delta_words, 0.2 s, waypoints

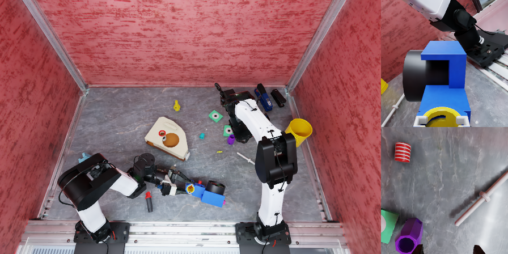R 219 807 442, 32 95 -3, 21 -11 -97, 36. L -9 806 229, 95 10 -28, -29 52 -81, 36. Camera 924, -1 85 52, 100 1 0

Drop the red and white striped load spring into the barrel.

R right 21 down 20 away 60 tipaway 10 cw 6 tipright 8 open 1 L right 5 up 3 away 3 tipnear 9 ccw 2 tipleft 3 close 36
